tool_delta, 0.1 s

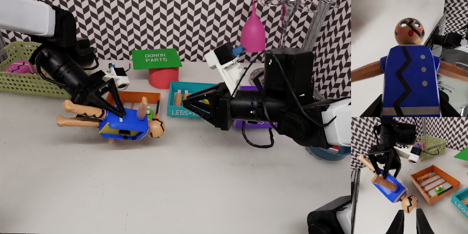R 42 306 407, -89 25 38, 43 20 88, 17. L -119 351 397, 72 56 -41, 52 -83 -22, 60. Camera 480, 2 65 76, 100 -3 0

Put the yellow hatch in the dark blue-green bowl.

R488476523486488466501 L499523478485508456459
